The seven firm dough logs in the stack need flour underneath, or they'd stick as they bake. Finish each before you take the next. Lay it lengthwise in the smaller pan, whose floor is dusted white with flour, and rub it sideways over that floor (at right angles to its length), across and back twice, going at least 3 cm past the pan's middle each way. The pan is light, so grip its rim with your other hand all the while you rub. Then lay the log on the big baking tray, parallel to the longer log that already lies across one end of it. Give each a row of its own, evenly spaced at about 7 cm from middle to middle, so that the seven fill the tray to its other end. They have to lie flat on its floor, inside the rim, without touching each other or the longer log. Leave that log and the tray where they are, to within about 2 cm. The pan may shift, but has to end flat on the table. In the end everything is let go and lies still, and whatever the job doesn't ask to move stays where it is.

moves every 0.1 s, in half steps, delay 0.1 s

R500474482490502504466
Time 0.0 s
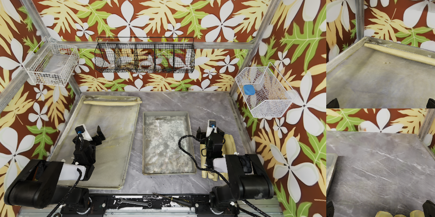C551 R565695373512531594599493490094 L402687366471515594595490531095

R498448464480502507466
R496436423455504513481
R492454392428504519500
R491516355393504521500
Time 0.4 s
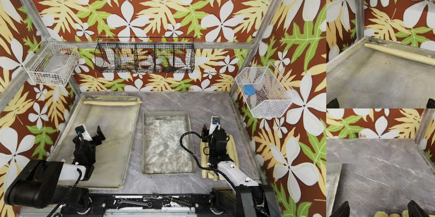C551 R565681369512533594599496489061 L402687366471515594595490531095

R489564324366502524500
R488572320369502521500
R489558324381502521500
R492542362414502515500
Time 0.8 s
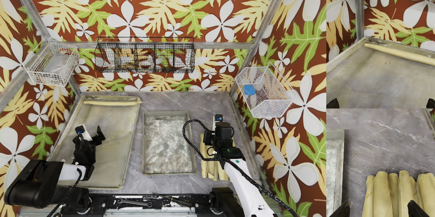C551 R564681354508569571599499490061 L402687366471515594595490531095

R494540403443502511500
R493534439466502507500
R497514467483502505500
R499500484493502504500
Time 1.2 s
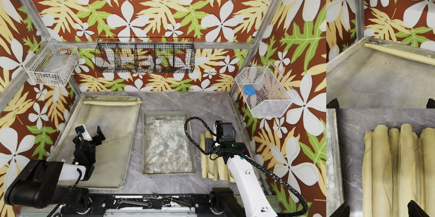C551 R563686341506587549599500489061 L402687366471515594595490531095

R499496493
R499494499
R499492501
R500494503
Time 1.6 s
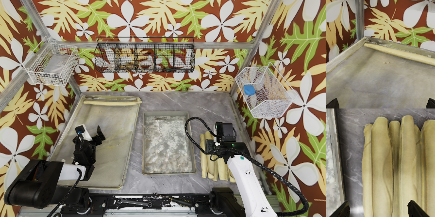C551 R563686339505589546599501489061 L402687366471515594595490531095

R500496503
R500496503
hold
hold
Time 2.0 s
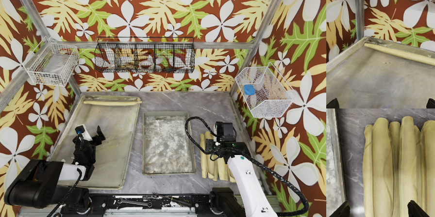C551 R563686339504589546599501488061 L402687366471515594595490531095

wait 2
R503538506494498500500 L500498500
R504574513489496499500 L500494500
R506608524486494499500 L500494500
R507626532486490499500 L500492500
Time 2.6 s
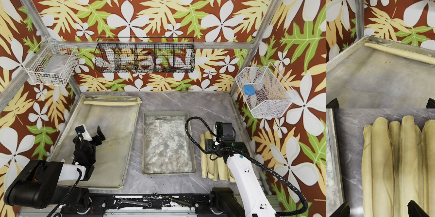C551 R563691340504590544599501488061 L402687366471516594595490531095

R505606530494490500500 L501494501
R503582527506490500500 L501494501
R499552523513492499500 L500494503
R498542515510494499500 L500492503
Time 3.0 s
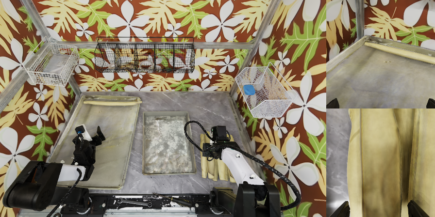C551 R564708342503593536599501489061 L401688366471517594595490531095

R498532510507494499500 L500492503
R498530504504494499500 L500494503
R497528500501494499460 L500494503
R499526496499494499460 L500496503
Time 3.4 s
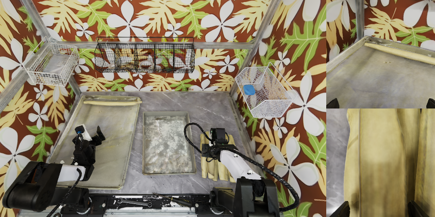C551 R565712344503592539599501489054 L401687366471516594595490531095

R495524494497494500460 L500496503
R495522494497494500460
R495466510508494500460 L528500483496504498460
R497410527518494500490 L557502465489506497460
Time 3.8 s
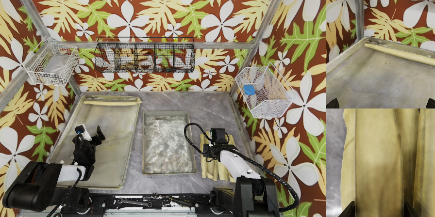C551 R565712345504592540599501489047 L402687366472516595595490530085

R487372528518494500490 L603498447479512492473
R480350529517494498490 L622510436465510491493
R433406530504492496490 L627550426443506500500
R390472527488492495490 L616588417429500510500
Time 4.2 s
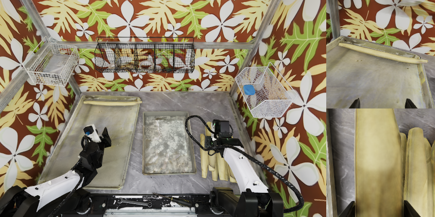C551 R563693350503587548600502491047 L425678360489517598597482514050

R358520531483494493490 L603604405425496519500
R356528541490500492490 L592598399429494523500
R362510556503506492490 L586574398441492521500
R360496572512508492490 L586552401448492517500
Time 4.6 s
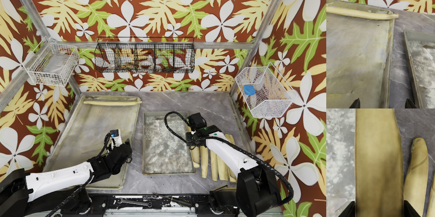C551 R538697354500593537600499503047 L453687348500549587599488507050

R358494579516508494490 L583548404451494517500
R356498576514506495490 L581550405452498519500
R360502569513506494490 L546566426461496519500
R364504564512504492490 L514582444469496520500
